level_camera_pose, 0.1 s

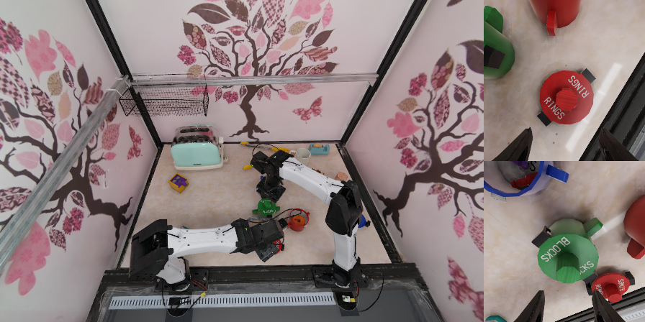R 106 745 416, -4 100 -4, 80 1 -60, 48. L 89 785 247, 38 89 24, 52 1 -85, 63. Camera 879, -1 76 65, 100 1 0
R527686354496600496580501440048 L522696312538589524552501415063

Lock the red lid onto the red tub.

L526704314539589524552501415064
